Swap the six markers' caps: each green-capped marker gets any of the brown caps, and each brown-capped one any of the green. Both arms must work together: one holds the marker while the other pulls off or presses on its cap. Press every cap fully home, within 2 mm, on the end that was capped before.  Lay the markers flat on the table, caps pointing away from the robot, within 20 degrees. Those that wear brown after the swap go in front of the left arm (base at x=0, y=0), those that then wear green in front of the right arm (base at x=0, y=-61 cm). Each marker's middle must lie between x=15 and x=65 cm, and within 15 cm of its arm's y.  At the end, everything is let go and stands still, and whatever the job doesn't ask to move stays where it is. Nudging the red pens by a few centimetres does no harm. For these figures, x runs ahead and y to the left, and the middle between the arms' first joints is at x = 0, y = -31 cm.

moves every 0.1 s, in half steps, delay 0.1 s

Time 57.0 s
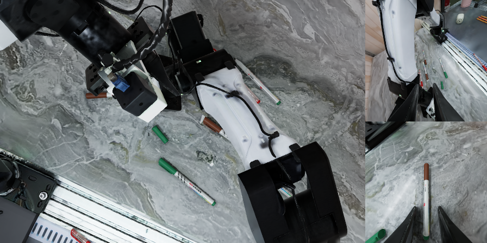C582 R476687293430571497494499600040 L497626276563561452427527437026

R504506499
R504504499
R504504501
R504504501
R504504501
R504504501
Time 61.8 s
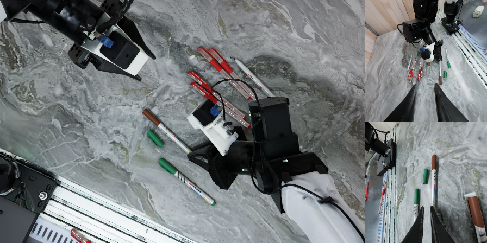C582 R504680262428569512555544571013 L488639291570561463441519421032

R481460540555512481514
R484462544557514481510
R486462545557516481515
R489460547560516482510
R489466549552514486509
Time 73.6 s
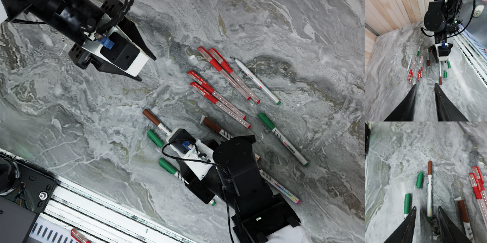C582 R502683264448573545565501576040 L488639291570561463441520422032

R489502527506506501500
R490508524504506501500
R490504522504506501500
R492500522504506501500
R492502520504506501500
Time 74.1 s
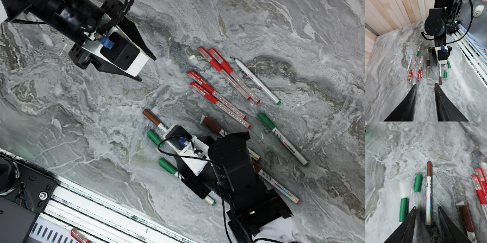C582 R501685265448572546566500575040 L488639291570561463441520422032

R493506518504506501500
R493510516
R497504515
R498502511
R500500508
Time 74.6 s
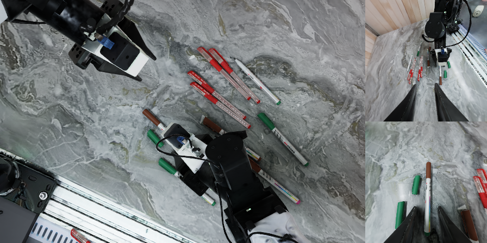C582 R500687267447571547566499575040 L488639291570561463441520422032

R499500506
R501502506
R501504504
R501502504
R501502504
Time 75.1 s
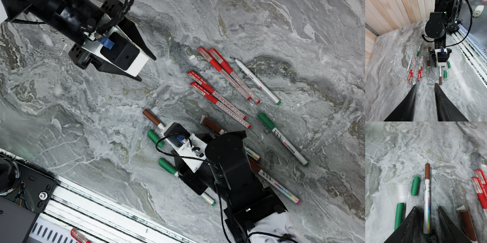C582 R500687267448571548567499574040 L488639291570561463441520422032

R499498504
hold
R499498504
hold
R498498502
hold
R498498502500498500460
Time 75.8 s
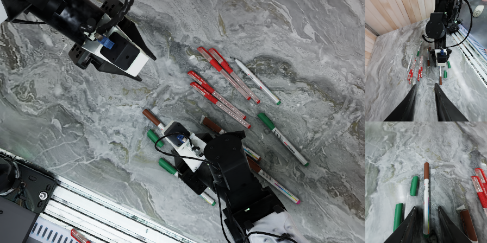C582 R500687267449571548568499573040 L488639291570561463441520422032

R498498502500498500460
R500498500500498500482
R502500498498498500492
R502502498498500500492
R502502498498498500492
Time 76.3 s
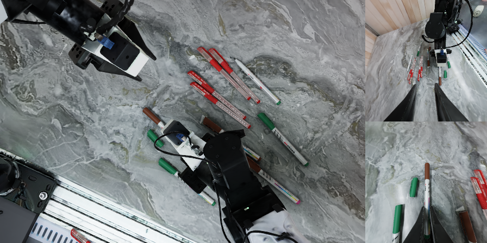C582 R500687268449571548568499573009 L488639291570561463441520422032

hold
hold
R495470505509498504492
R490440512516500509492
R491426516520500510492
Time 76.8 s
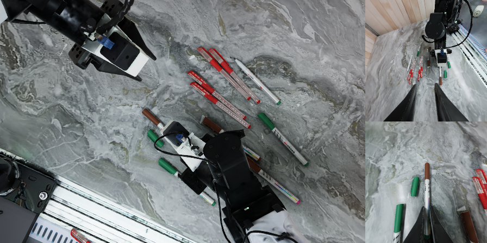C582 R500686268448570548567499574009 L488639291570561463441520422032

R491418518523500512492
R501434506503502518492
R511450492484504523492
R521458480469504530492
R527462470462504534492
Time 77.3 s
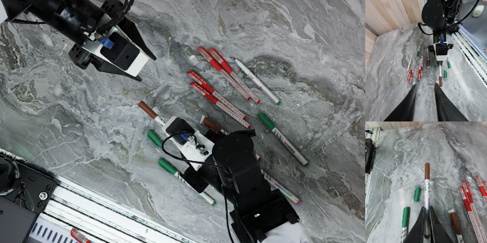C582 R501675269441564550568505573009 L488639291570561463441520422032

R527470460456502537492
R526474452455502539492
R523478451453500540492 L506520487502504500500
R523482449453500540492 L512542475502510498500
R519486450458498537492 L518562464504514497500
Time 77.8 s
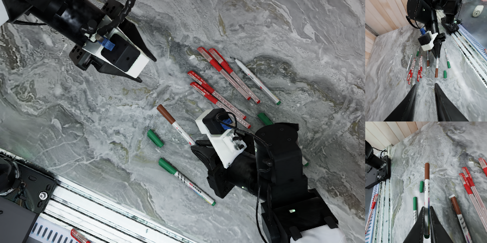C582 R508672264430562536567538564009 L488643289568562461439518423032

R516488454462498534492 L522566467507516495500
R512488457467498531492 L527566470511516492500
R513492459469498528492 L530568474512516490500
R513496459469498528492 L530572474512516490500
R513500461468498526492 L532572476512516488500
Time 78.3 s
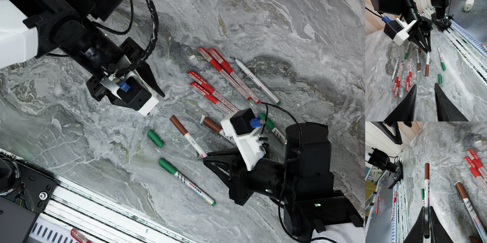C582 R513671258421555526560560554009 L491657279563562453431518430032

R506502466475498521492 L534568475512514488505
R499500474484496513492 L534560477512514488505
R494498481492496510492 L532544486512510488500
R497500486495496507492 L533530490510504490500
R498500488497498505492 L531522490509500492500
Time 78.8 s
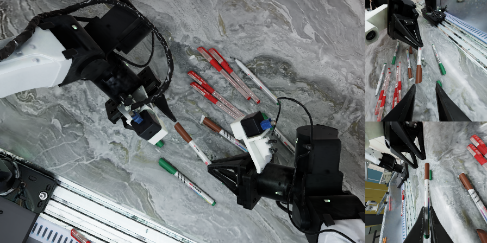C582 R514671256417551521555569548009 L495670272560561449425522438037

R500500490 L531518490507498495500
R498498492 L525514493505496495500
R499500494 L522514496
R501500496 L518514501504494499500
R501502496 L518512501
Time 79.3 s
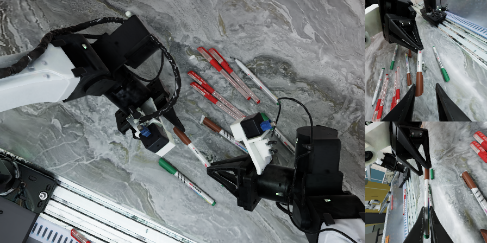C582 R514671255416550520553571547009 L498672268561560449425525439037

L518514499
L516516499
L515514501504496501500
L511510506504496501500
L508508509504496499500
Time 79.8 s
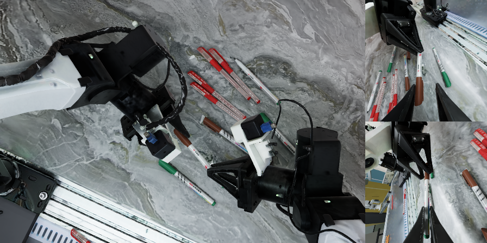C582 R514671254416550520553571547009 L500673266561560448425524439037

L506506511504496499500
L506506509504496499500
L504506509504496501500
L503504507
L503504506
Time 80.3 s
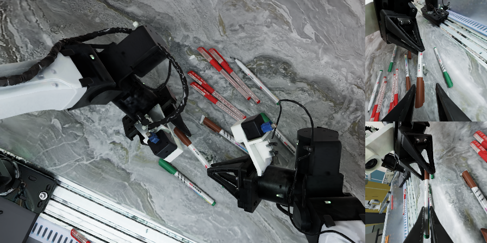C582 R514671254416550520553570547009 L501674267562560450425525438037

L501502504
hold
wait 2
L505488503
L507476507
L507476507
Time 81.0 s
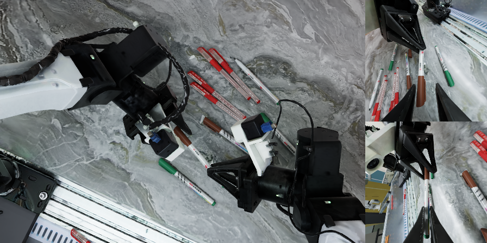C582 R514671254416550520553570547009 L501674267562561451426525438037

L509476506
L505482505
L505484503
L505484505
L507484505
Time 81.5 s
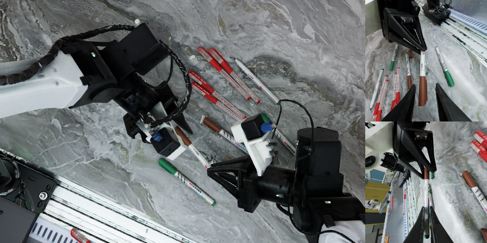C582 R514671254416550520553570547009 L502673268561561450426524438037

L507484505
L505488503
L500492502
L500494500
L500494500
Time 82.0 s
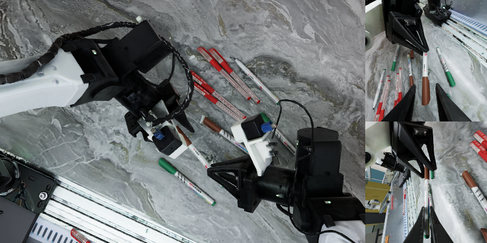C582 R514671254416550520553570547009 L502672268561561451426524438037

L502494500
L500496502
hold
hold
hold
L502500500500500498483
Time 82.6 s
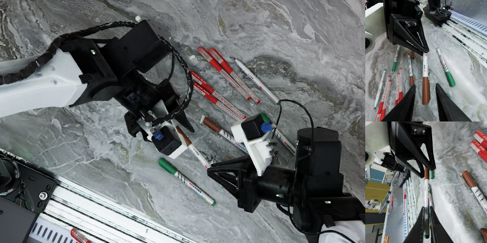C582 R514671254416550520553570547009 L502671268562561451426525438037

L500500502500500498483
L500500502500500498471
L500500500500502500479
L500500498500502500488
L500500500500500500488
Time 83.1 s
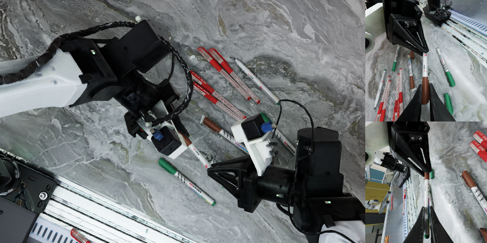C582 R514671254416550520553570547009 L502671268562561451426525438013

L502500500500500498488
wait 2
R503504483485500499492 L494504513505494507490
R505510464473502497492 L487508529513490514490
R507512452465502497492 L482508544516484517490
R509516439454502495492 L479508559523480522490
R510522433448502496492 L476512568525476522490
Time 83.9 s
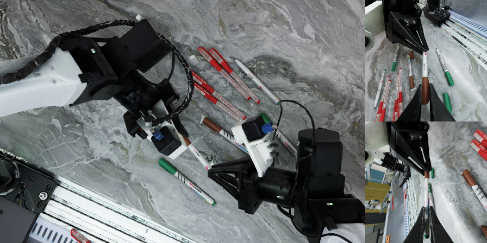C582 R514670253416551519554571545009 L501671268560563451425523438013

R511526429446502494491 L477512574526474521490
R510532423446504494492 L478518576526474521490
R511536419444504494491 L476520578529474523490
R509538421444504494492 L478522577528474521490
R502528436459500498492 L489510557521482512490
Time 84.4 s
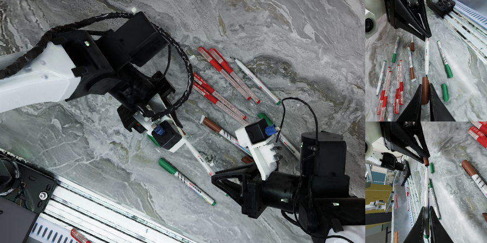C582 R516672247418556512556577531009 L498672276558572462429522433013

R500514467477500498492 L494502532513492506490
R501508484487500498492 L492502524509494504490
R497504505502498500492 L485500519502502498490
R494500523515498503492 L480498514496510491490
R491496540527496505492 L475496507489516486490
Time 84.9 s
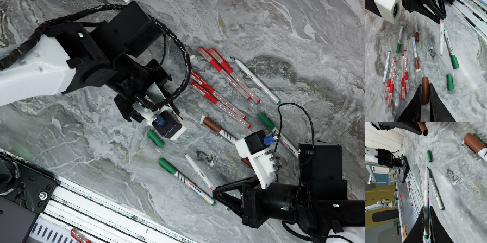C582 R516673245418557510557578527009 L497672280559573466430525433013

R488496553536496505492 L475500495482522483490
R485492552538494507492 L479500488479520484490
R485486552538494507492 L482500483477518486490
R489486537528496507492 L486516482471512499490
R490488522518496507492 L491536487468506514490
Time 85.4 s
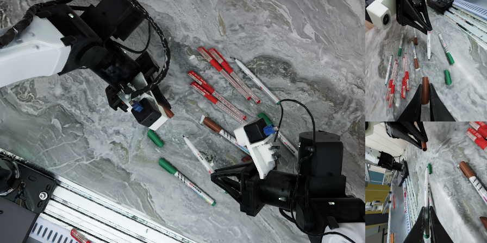C582 R516672253418553520556571543009 L494671280562563454427527438013

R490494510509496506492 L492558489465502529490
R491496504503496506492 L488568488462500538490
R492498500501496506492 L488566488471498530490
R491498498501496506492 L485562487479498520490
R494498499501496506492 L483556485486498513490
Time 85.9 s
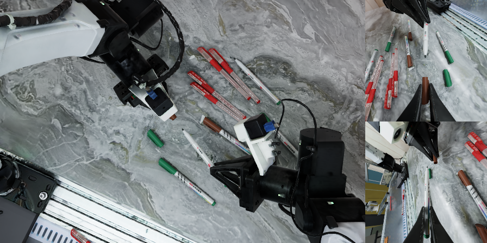C582 R515671255417552522555570546009 L495681281553563444424507436013

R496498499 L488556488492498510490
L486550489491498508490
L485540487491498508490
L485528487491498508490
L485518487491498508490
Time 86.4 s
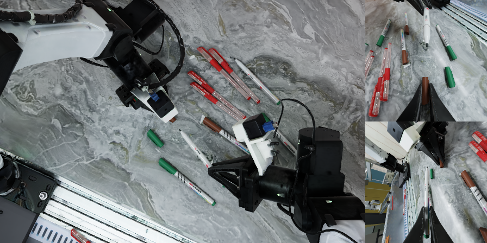C582 R514671255416550521553571547009 L495686281553563444423507436012

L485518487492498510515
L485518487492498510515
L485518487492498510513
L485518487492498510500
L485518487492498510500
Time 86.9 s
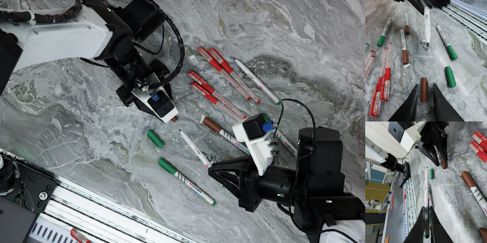C582 R514671255416550521553571547009 L495686281553563444424507436026

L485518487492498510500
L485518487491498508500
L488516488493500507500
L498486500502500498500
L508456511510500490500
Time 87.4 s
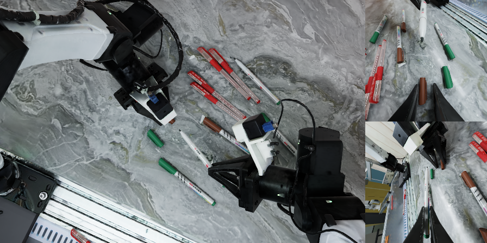C582 R514671255416550521553571547009 L493688279551563442424503435026

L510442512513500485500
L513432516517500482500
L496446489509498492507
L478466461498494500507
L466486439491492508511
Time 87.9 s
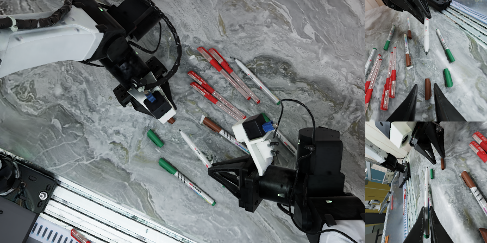C582 R514671255416550521553571547009 L493681279555563446425509434032

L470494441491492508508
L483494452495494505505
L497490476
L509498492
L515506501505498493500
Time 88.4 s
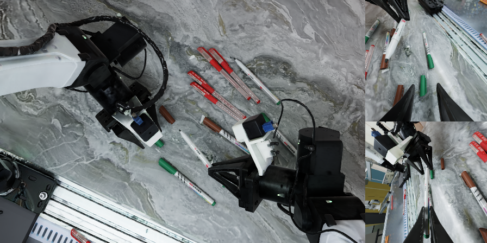C582 R514671255416550521553571547009 L487683268552563443427498431040

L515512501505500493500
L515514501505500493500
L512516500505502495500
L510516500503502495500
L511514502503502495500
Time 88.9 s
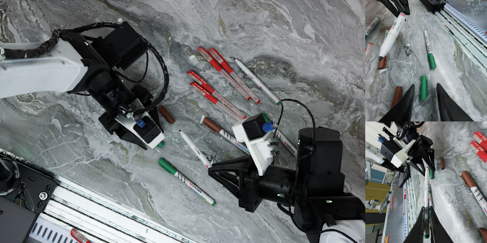C582 R514671254416550520553571547009 L488686268553563444428499431040

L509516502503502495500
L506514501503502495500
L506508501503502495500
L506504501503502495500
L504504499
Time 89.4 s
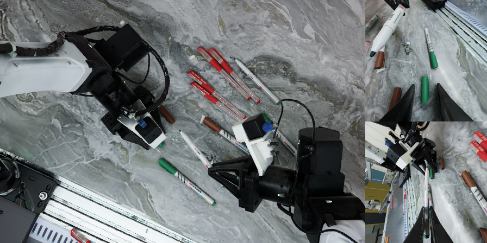C582 R514671254416550520553571547009 L488688268554563444428500431040

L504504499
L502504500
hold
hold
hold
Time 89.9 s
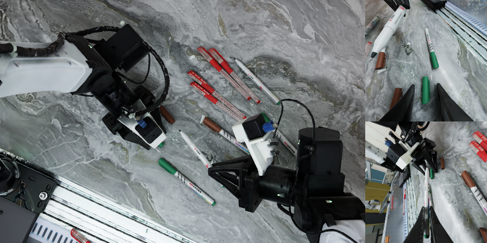C582 R514671254416550520553571547009 L489688268555562444428501431040

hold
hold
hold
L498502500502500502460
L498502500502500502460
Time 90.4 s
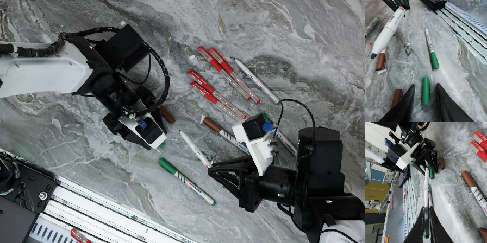C582 R514671254416550520553571547009 L489688268555562444427502431018

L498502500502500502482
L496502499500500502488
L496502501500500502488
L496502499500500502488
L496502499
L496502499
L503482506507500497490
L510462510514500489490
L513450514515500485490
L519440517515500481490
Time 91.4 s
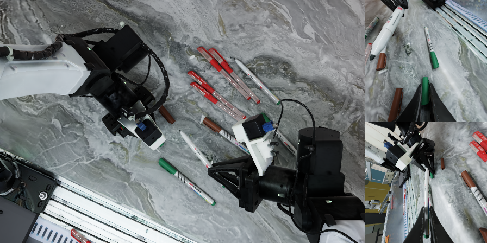C582 R514671254416550520553571547009 L489687269555564446427505432013

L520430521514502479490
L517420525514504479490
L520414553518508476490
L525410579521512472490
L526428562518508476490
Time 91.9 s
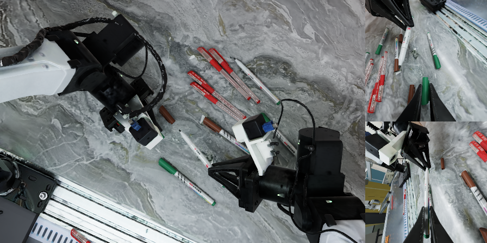C582 R514671254416550520553571547009 L491677275559565453426519435013

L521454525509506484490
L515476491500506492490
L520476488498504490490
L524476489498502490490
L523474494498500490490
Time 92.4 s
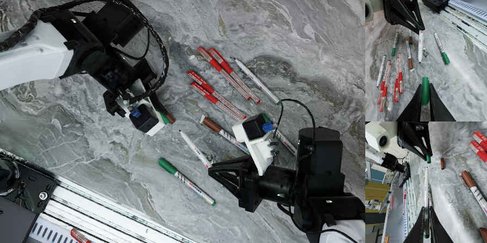C582 R514671254416550521553571547009 L492674278559566454425524439013

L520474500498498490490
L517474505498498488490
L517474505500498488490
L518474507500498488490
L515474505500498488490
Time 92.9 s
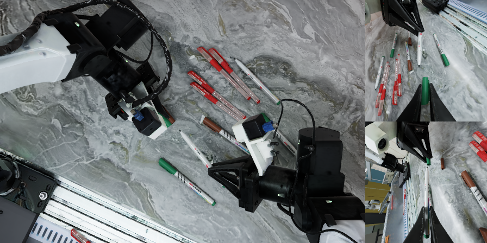C582 R514671254416550521553571547009 L493674277559566454425524438013

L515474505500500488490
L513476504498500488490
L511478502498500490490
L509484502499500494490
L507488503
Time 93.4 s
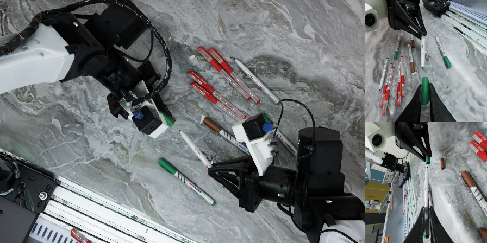C582 R514671254416550521553571547009 L494672277561564453426526438013

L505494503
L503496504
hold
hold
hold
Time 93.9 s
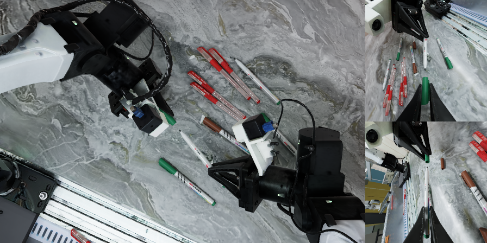C582 R514671254416550521553571547009 L495671277563563454426528438013

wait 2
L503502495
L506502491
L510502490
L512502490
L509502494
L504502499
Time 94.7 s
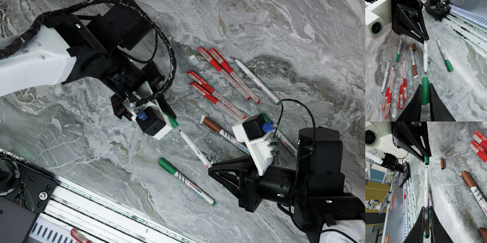C582 R514671254416550521553571547009 L497670276562562453426526438013

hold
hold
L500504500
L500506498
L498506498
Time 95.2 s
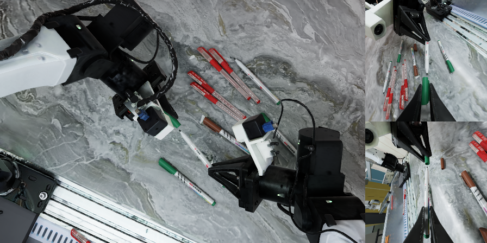C582 R514671254416550521553571547009 L497670276563562453427528438013

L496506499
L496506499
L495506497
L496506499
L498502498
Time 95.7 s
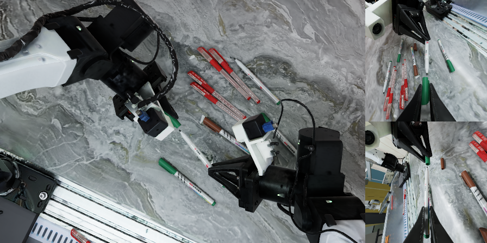C582 R514671254416550521553571547009 L497671276562563454427527438013

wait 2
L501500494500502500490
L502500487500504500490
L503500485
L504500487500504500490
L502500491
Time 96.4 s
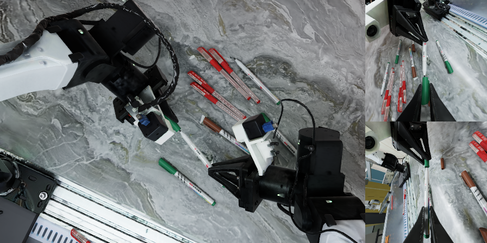C582 R514671254416550520553571547009 L497671274561563453425527439013

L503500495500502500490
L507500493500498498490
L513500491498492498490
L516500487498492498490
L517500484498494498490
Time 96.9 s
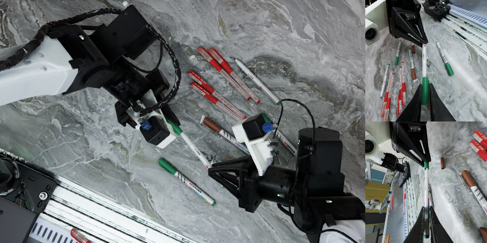C582 R514671254416550520553571547009 L499671272563563454426528438013

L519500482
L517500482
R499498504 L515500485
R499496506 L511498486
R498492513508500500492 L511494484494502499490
